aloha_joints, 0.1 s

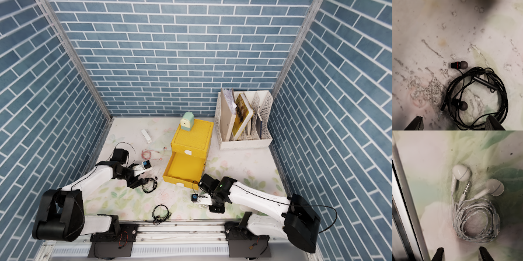R joints 54 68 38 -55 -1 -31, 104 -157 56, 2 7 -100, 99 -10 1, 32. L joints -4 78 39 -36 27 60, 245 213 58, 20 -46 -86, -92 -39 0, 57. Camera -117 -51 891, 64 -2 -77, -1 -100 2
[-0.065, 1.368, 0.685, -0.630, 0.468, 1.045, 0.64, 0.945, 1.186, 0.663, -0.968, -0.021, -0.538, 0.35]

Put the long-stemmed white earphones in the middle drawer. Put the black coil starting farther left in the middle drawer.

[-0.131, 1.474, 0.646, -0.470, 0.434, 0.964, 0.64, 0.946, 1.294, 0.603, -0.839, -0.028, -0.568, 0.36]
